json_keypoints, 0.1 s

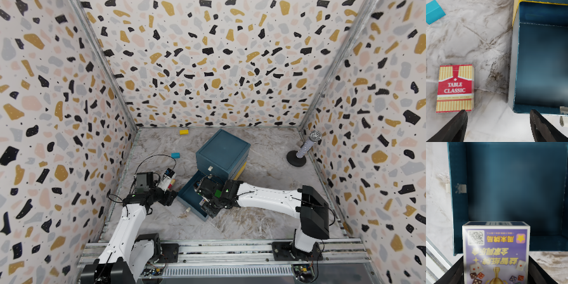R 170 62 99, 21 25 -95, 79 -62 1, 59. L 241 255 97, 53 -34 -77, -52 -85 2, 71. Camera -121 67 885, 64 -2 -77, -1 -100 1
{"right": {"points": [145.2, 32.0, 212.6, 139.3, 86.3, 98.7, 201.3, 37.7, 99.6]}, "left": {"points": [177.3, 296.3, 189.5, 217.3, 216.4, 97.4, 264.8, 294.0, 95.7]}}

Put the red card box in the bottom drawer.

{"right": {"points": [198.1, 75.2, 211.6, 191.6, 127.6, 97.5, 251.5, 82.7, 98.0]}, "left": {"points": [241.4, 331.1, 178.3, 283.1, 247.6, 86.9, 336.4, 336.1, 88.8]}}
